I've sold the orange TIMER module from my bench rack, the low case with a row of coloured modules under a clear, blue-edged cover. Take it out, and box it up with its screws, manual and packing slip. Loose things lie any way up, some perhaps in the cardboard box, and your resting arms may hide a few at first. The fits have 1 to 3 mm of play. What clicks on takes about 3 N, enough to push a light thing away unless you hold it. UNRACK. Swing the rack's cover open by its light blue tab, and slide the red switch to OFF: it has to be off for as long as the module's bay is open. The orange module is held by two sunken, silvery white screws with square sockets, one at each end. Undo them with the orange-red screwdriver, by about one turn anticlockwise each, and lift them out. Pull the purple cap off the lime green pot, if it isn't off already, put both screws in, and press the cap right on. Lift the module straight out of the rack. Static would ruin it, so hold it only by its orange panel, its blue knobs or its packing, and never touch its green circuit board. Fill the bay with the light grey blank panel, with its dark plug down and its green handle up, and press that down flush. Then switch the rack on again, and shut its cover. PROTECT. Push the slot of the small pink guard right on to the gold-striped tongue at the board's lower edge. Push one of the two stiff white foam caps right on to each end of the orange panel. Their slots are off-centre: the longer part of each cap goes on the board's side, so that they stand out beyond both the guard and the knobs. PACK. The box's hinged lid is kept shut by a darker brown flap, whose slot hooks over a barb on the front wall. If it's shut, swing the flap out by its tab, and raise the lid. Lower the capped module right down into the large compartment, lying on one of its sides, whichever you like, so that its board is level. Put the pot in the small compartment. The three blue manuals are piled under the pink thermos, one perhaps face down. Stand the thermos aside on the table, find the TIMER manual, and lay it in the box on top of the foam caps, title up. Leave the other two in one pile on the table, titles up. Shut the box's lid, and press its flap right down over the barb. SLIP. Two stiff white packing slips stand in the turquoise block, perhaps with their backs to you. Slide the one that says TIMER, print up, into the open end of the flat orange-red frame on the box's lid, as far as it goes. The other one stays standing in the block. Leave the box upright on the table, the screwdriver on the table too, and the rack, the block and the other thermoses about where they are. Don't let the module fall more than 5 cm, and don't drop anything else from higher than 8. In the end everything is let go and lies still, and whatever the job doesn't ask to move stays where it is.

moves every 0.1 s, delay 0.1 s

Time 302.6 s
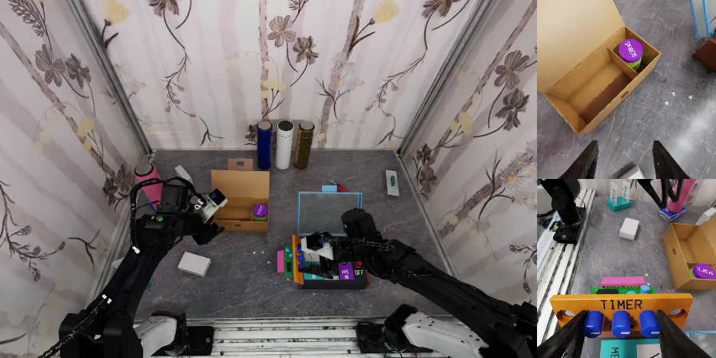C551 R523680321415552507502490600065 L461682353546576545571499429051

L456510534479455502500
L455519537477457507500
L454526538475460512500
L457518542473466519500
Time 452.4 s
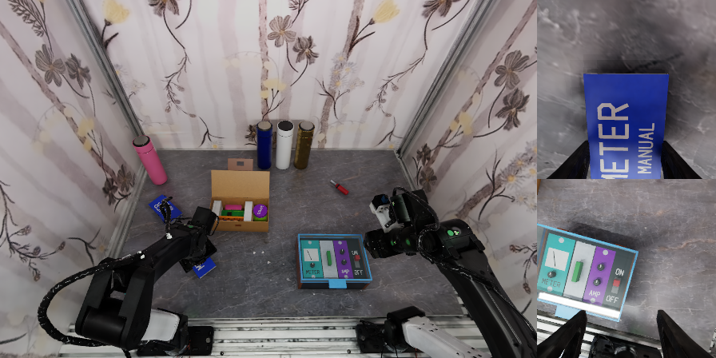C551 R575671331489591539597500526068 L442717338484597520576499565063

L501506498497501499500
L501506498497501500500
L501505498497501500500
L501502499
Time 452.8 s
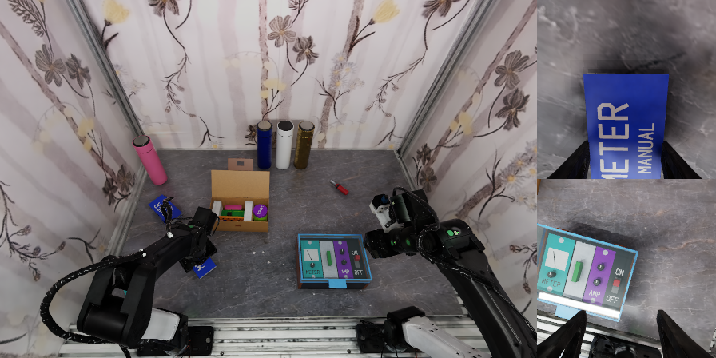C551 R575671331489591539597500526068 L442718338483597519576500565063

hold
hold
hold
hold
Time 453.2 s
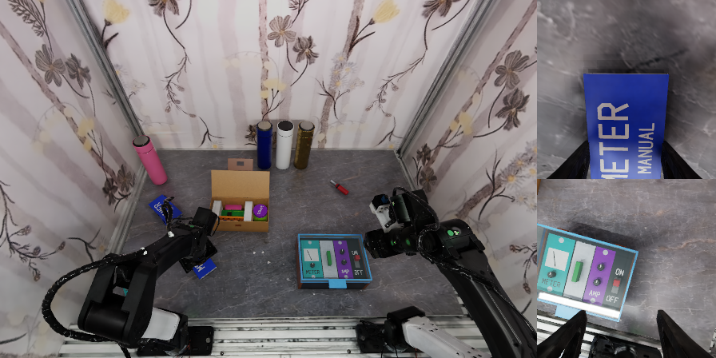C551 R575671331489591539597500526068 L443719338484597518576501565063

hold
L500499500500500500518
L500499500500500500518
L500499500500500500511
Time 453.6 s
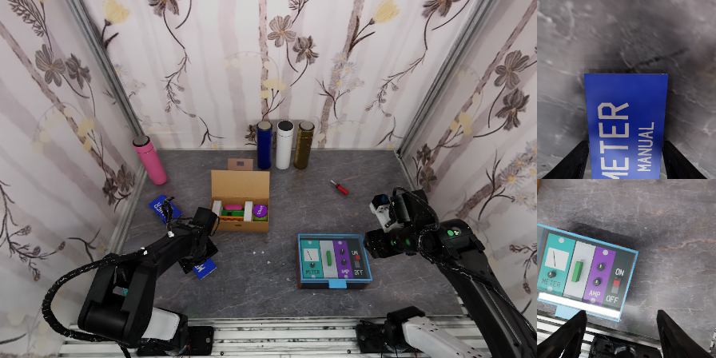C551 R575671331489591539597500526068 L443719338484597518576501565074

hold
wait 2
L501494499
L502488499
L501479501501500499506
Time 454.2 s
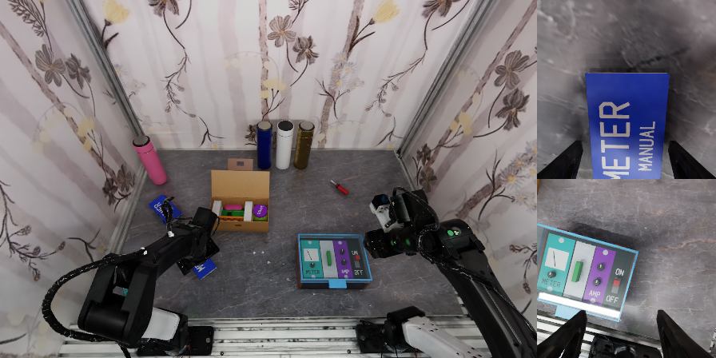C551 R575671331489591539597500526068 L443718337484597517576501565080

L499472503502499499506
L488474516501498500500
L478480527500497500500
L465486540499496501500
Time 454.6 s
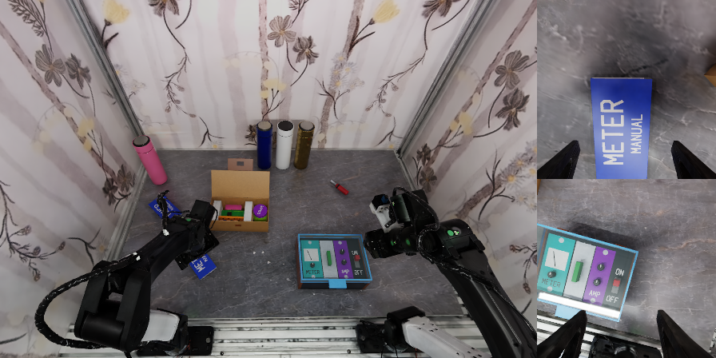C551 R575671331489591539597500526068 L440710343484597519575499567085

L461489545498497501500
L458488552499498500500
L457486557500498500500
L456486559500498500500
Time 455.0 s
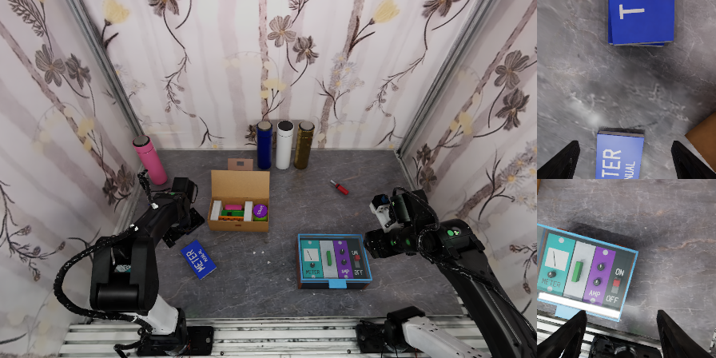C551 R575671331489591539597500526068 L426705360482597518569499572085

L456487558499498500500
L460489550498499500500
L464490542498499500500
L479496521497500499500
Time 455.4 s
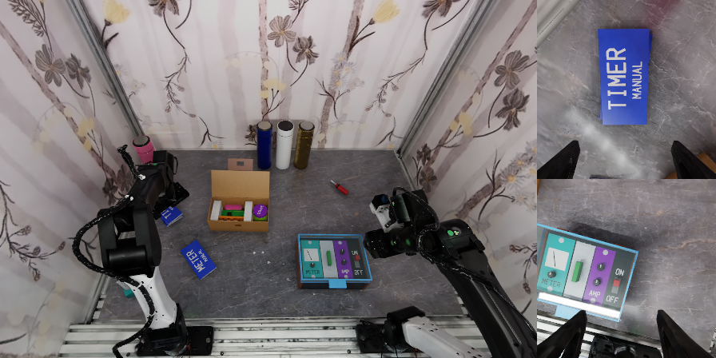C551 R575671331489591539597500526068 L411700381481596519567498575085

L492501506496500499500
L500504495496501499500
L501504496497501499500
L501504499
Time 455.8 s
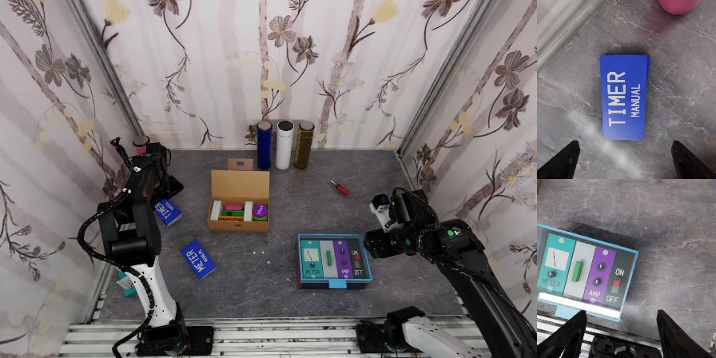C551 R575671331489591539597500526068 L409699382481597517567500575085

L500504501
L500503501
L500502501
hold
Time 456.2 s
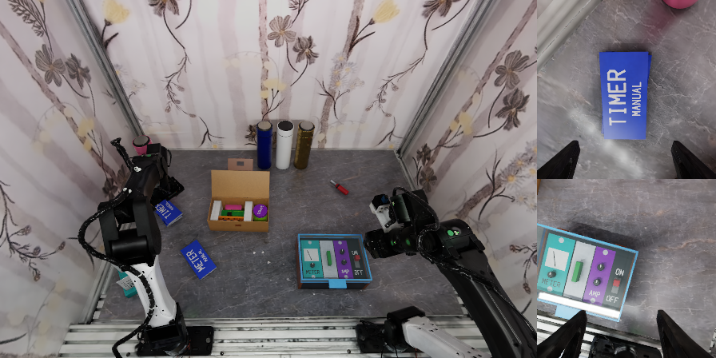C551 R575671331489591539597500526068 L409700382482597516567501574085

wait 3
L497503502
L495507503501499500500
L492514506501498500500
L489521507
L489526507
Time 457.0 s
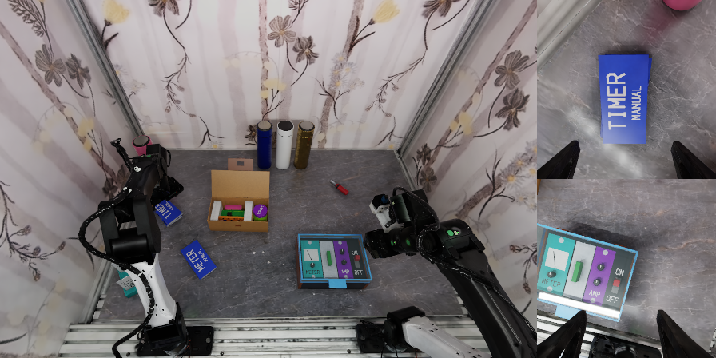C551 R575671331489591539597500526068 L408703383482597516566500575085

L491527505
L495521502
L497519501
L497517502
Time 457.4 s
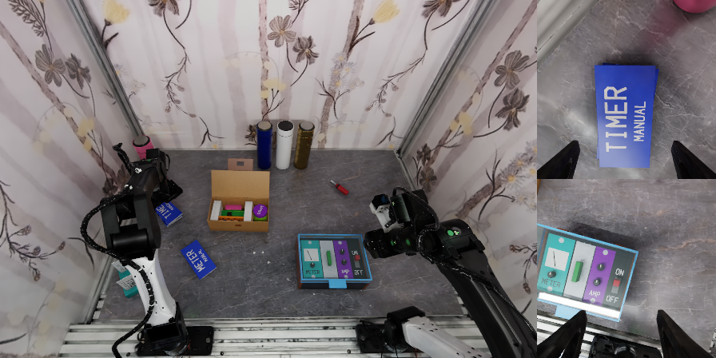C551 R575671331489591539597500526068 L406709385481597516566500575085

L496518501
L496518499
L497516498
L498515498
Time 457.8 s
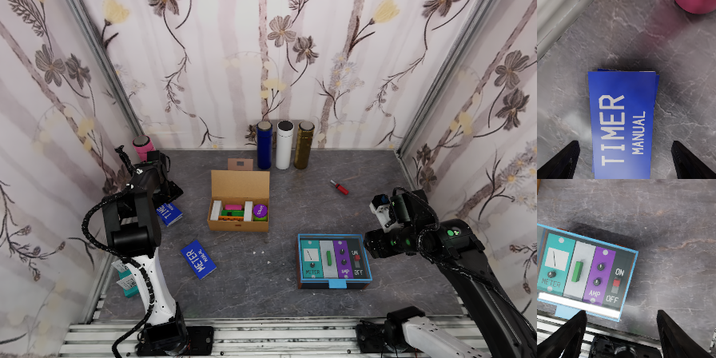C551 R575671331489591539597500526068 L405712386481597517566499575085

L498515498
L498516497
L498514496
L498510496
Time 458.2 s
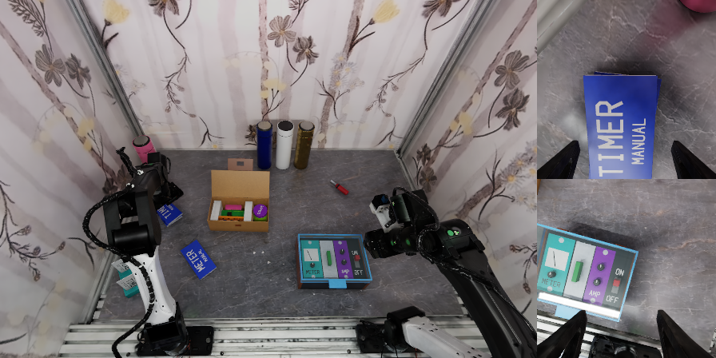C551 R575671331489591539597500526068 L404715387481597517566499575085

L499508496
L499507496
L499507496
L499507496
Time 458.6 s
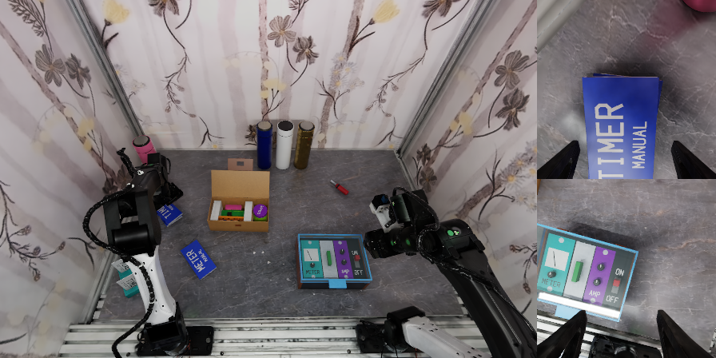C551 R575671331489591539597500526068 L404715387481597518566499575085

L500506496
L500504497
L500502499
hold
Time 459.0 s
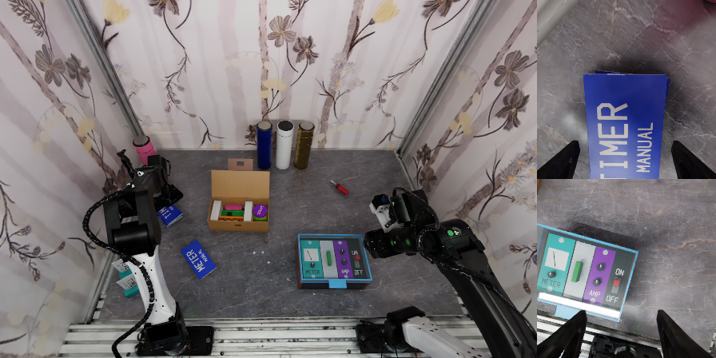C551 R575671331489591539597500526068 L404716386482597516566500575085

hold
hold
L500500500500499500472
L500500500500499500472
L500500500500499500485
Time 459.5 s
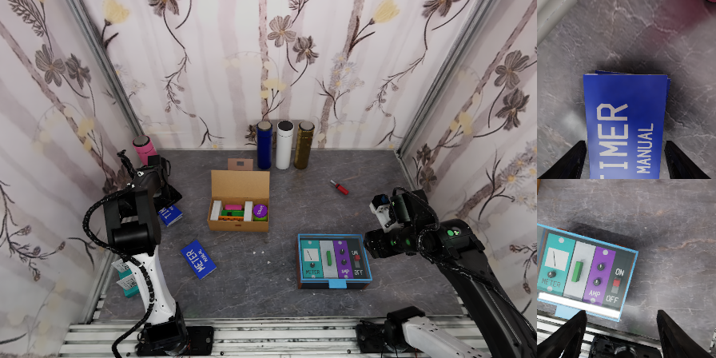C551 R575671331489591539597500526068 L404717386482597516566500575068

L500500500500500500495
L500500500500500500495
L500500500500500500495
L502490500500499500505
L504480499
L521464497500493500500
L538449496501488501500
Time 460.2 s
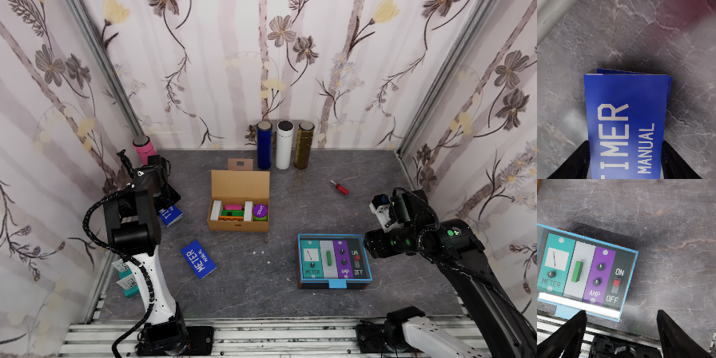C551 R575671331489591539597500526068 L404716385482597515565501576063

L556442495502482501500
L567439492503479502500
L569443487503474502500
L566451482502471503500
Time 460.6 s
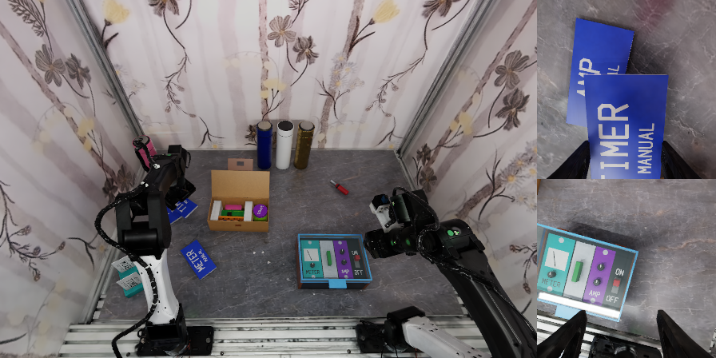C551 R575671331489591539597500526068 L426703386481597512554500584064

L565458479501469503500
L565463478500468503500
L565474478499467503500
L564486476497467503500
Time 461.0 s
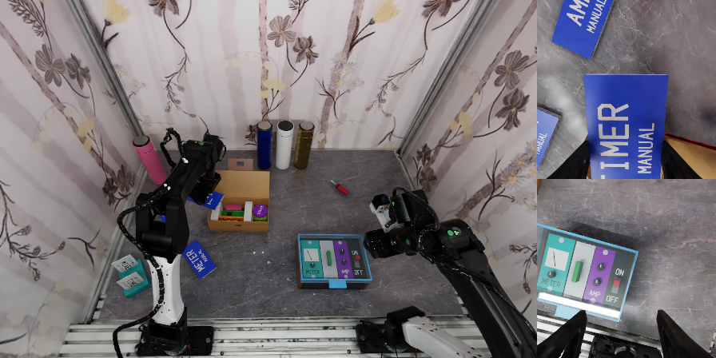C551 R575671331489591539597500526068 L451692384479597512532495595064

L555501474495469504500
L546507475495472504500
L524504480496479504500
L507499485497486503500
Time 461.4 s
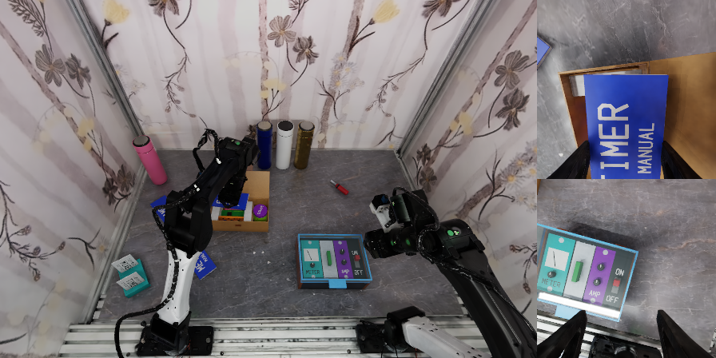C551 R575671331489591539597500526068 L470695380476597504510499599064

L496493488498491503500
L494491491499494502500
L495491492499496502500
L495491493499498502500
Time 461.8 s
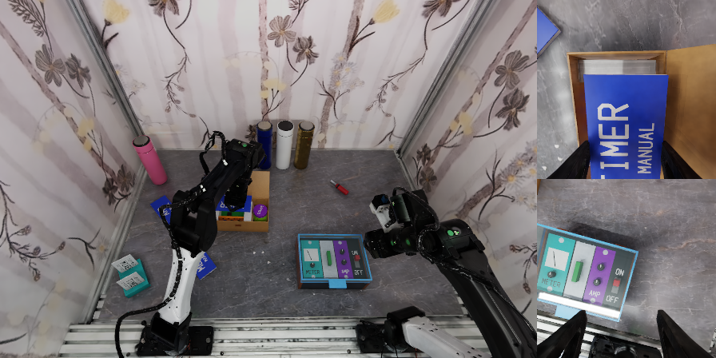C551 R575671331489591539597500526068 L470695379475597502504499600064

L496492494
L497492497
L498493499
L499494500
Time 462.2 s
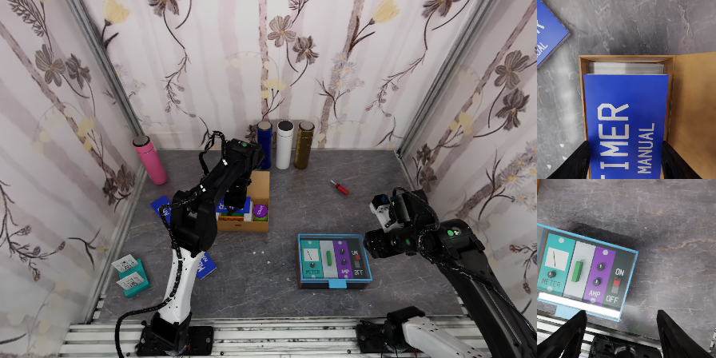C551 R575671331489591539597500526068 L470695377474597499502502600064

L499495500
L499496501
L500496500
L500496500
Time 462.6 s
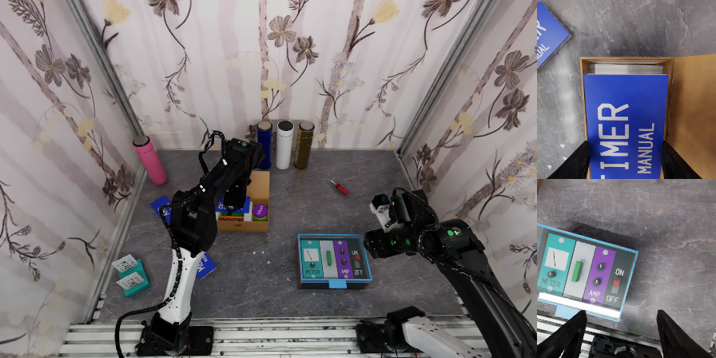C551 R575671331489591539597500526068 L469694377473596500502501600064

L500497500
hold
hold
L501502500
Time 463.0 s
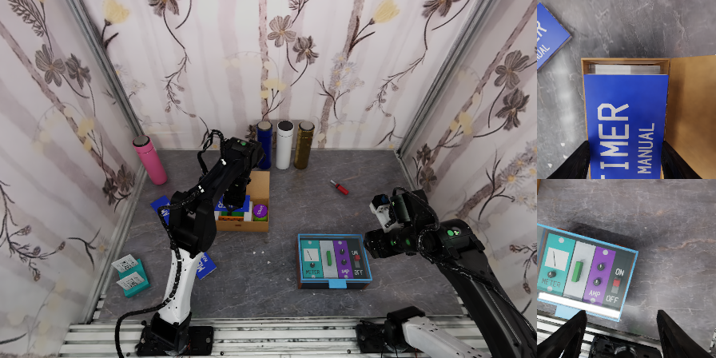C551 R575671331489591539597500526068 L469693377474596501502500600064

L500502500
L500502500
L501502500
L501502500
L500502500
L500502500
L500502500
L500505500
L500509500
L499515501
L499517502500500499500
L499514504
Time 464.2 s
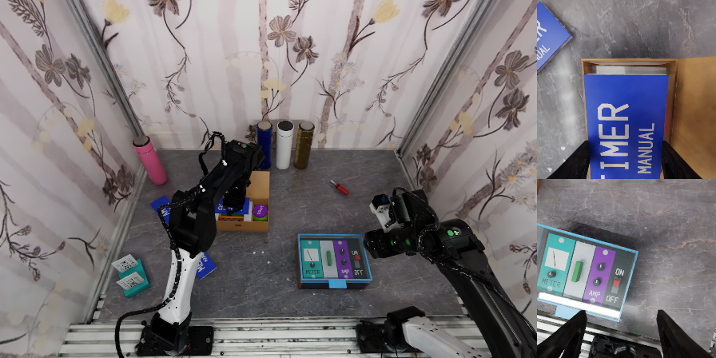C551 R575671331489591539597500526068 L469696376473596499502502600064

L499511505502499498500
L500509505503499497500
L500509504502500498500
L501507504503500497500
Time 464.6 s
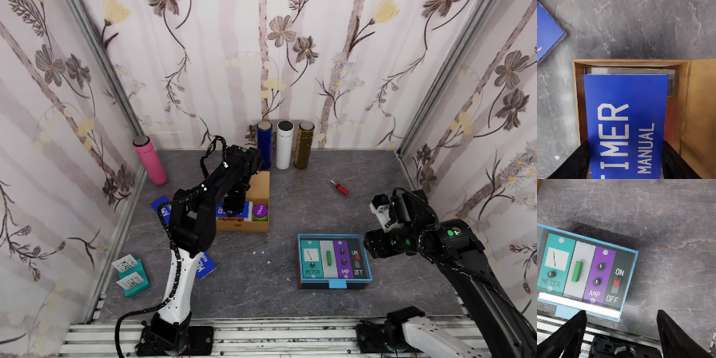C551 R575671331489591539597500526068 L468701376473596498502503600064

L501503505503500497500
L501503504502500497500
L501503504502500498500
L501502503
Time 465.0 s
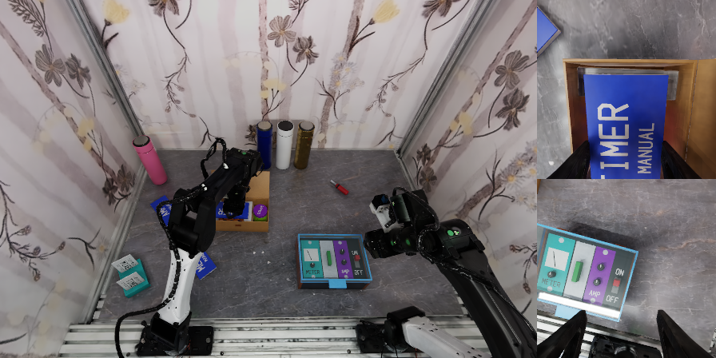C551 R575671331489591539597500526068 L468704377473596499502502600064

L501501501
hold
hold
hold
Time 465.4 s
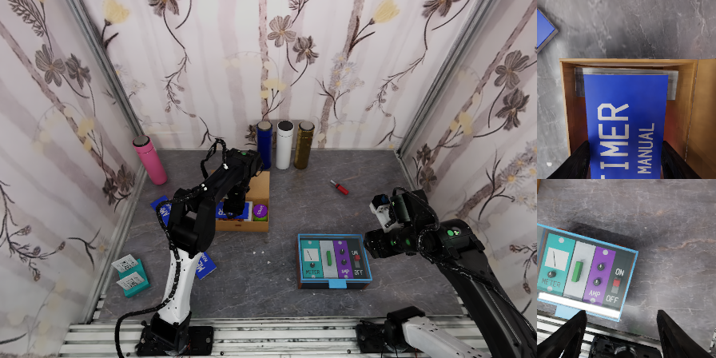C551 R575671331489591539597500526068 L468704377473596499502501600064

hold
hold
hold
hold
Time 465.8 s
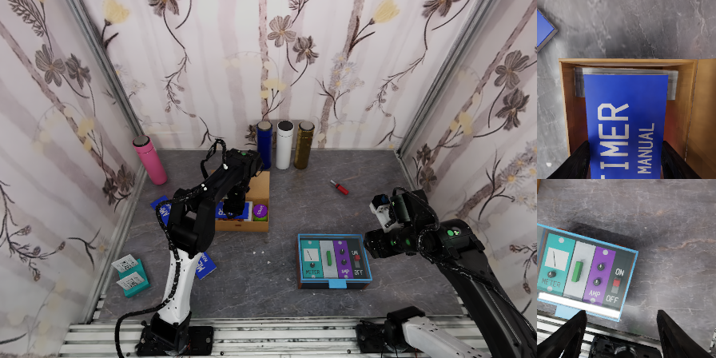C551 R575671331489591539597500526068 L468704377474596500502501600064

hold
hold
hold
hold
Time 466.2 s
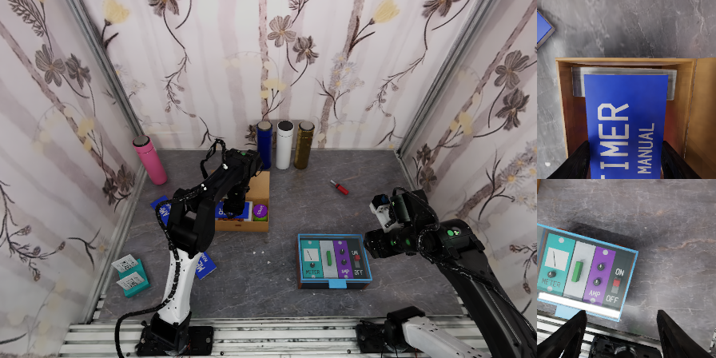C551 R575671331489591539597500526068 L468704378474597500502500600064

L500499500500500499514
L500499500500500500511
L500499500500500500507
hold
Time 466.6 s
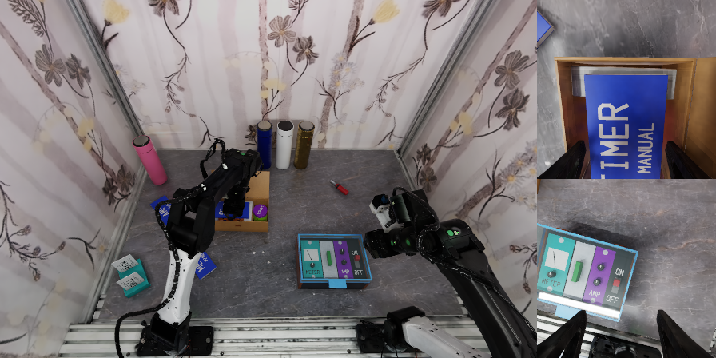C551 R575671331489591539597500526068 L468704378475597500502500600075

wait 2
L502494500
L503489500
L501479500500501500512
L499472500499503499512
L482473500498509498507
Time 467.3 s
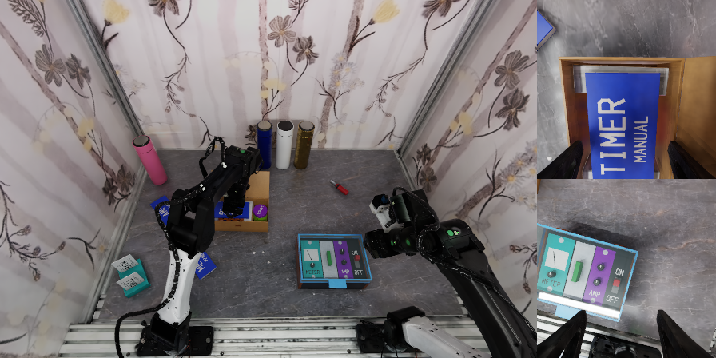C551 R575671331489591539597500526068 L469699379476597502503499600086

L465476501496514497500
L446481502495519496500
L438485504494523495500
L433494505494529494500
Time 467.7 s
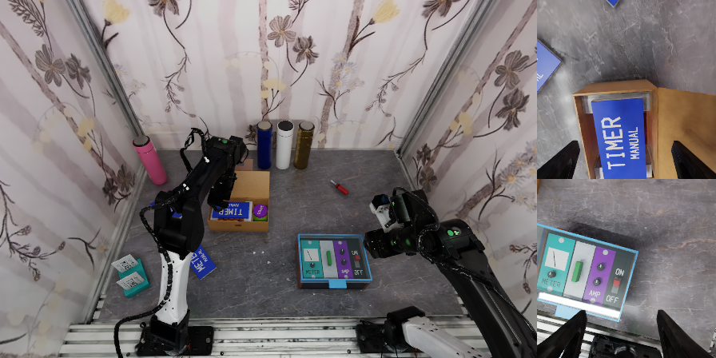C551 R575671331489591539597500526068 L457692380479598503512500599086

L433500509495534492500
L432509510495537491500
L432514514496539491500
L435523514497539491500
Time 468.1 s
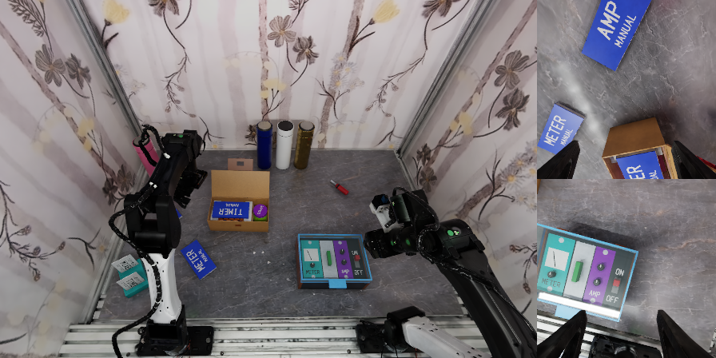C551 R575671331489591539597500526068 L431690381488599501536503593086

L437532516497539491500
L446539518497536491500
L453541518497532492500
L475531515498524494500
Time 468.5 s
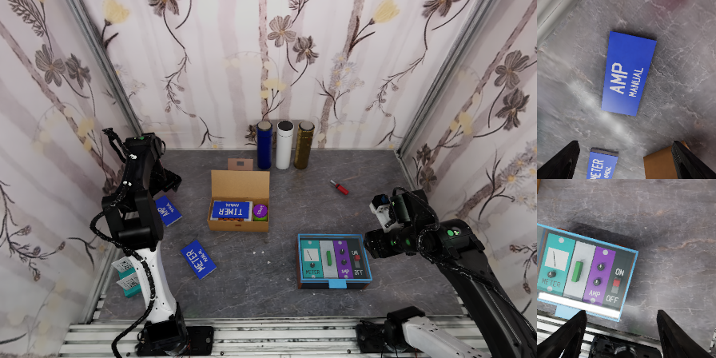C551 R575671331489591539597500526068 L409696383497600500562502578086

L491519512500516496500
L502512509500510498500
L505509509501506499500
L504509509500504499500
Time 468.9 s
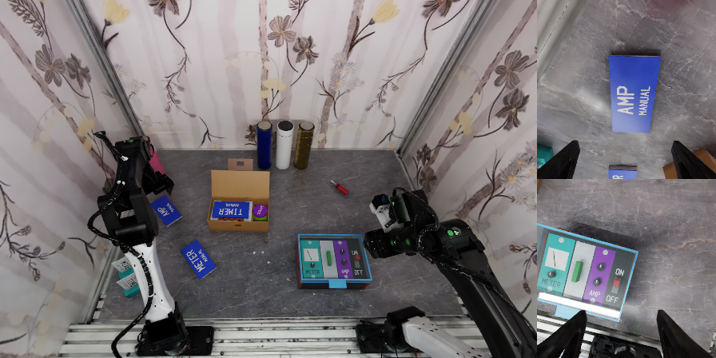C551 R575671331489591539597500526068 L403700384500600499573501569086

L504509509
L503510508
L502510503
L501507501
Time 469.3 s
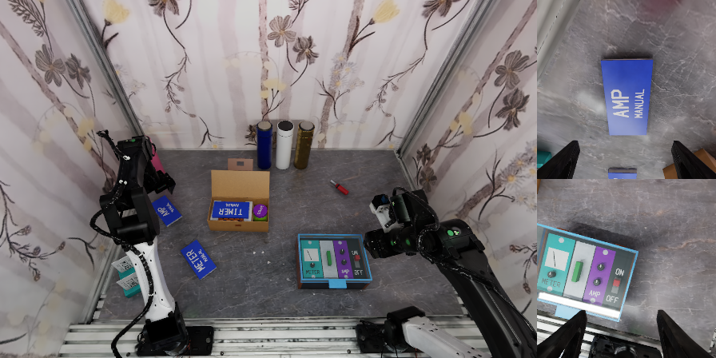C551 R575671331489591539597500526068 L404701386500600499575500566086

L499502500
L499500500
hold
L500503500
L500505500500498500500
L500511499
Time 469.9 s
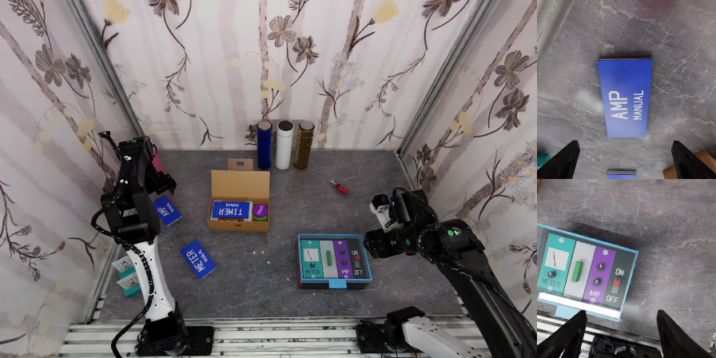C551 R575671331489591539597500526068 L404703386501600499575500566086

L501517498499497500500
L501519498499497500500
L501518500500497500500
L500518501501497500500
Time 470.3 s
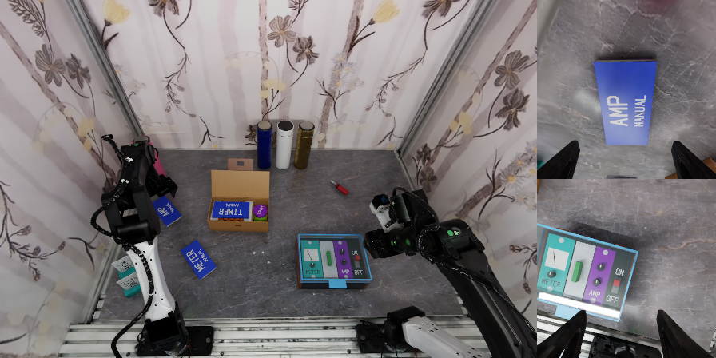C551 R575671331489591539597500526068 L404707385501600498575500567086

L501519500
L501519500
L500518501
L500513501
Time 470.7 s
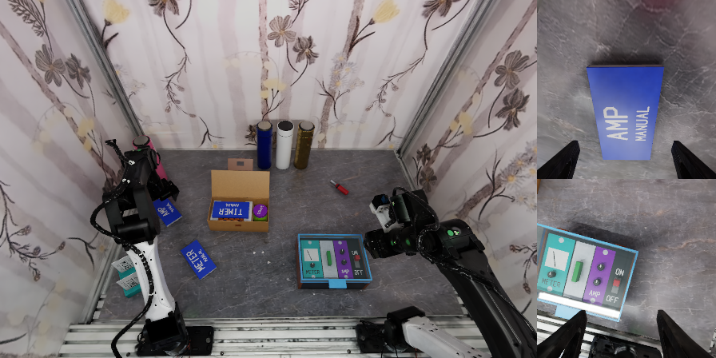C551 R575671331489591539597500526068 L404713385501600499574500567086

L500512500
L501513499
L501514498
L501513498
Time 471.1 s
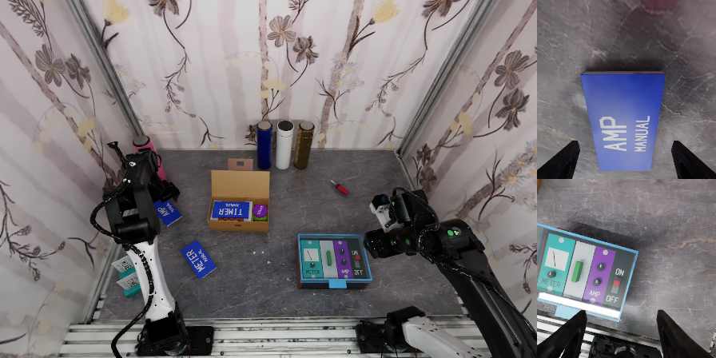C551 R575671331489591539597500526068 L404716386501600500574499567086

L501513498
L501513497
L501510497
L501508497
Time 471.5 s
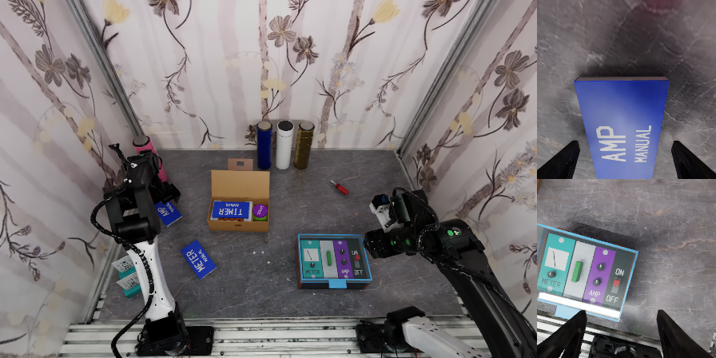C551 R575671331489591539597500526068 L404718386501600500574499567086

L501506497
L501505496
L502505496
L501504496
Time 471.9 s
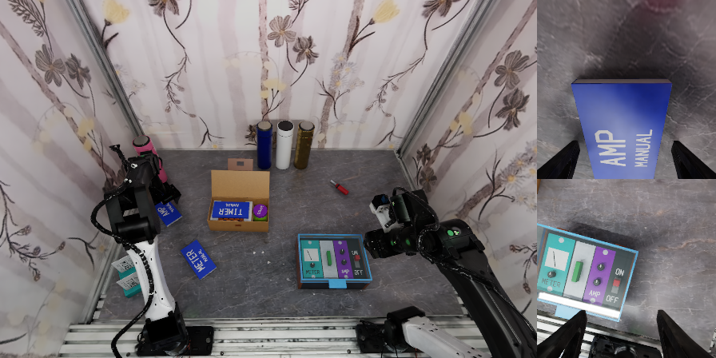C551 R575671331489591539597500526068 L404719386501600500574499567086

L501502498
hold
hold
hold
